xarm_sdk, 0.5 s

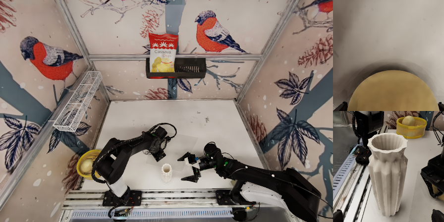R 112 -11 141, -11 94 -32, 99 12 -1, 90. L 254 132 25, 13 -7 -99, -79 -60 -6, 87. Camera -111 71 887, 64 -1 -77, -1 -100 0
right.set_servo_cartesian([111.7, -11.5, 140.8, -177.7, -71.5, 94.5])
right.set_gripper_position(850)
left.set_servo_cartesian([253.5, 131.7, 24.5, -176.5, -7.4, -53.2])
left.set_gripper_position(819)

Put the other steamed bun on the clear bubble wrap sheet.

right.set_servo_cartesian([111.7, -11.5, 141.0, -177.6, -71.6, 94.6])
left.set_servo_cartesian([249.9, 144.6, 105.2, -175.7, -6.9, -53.4])
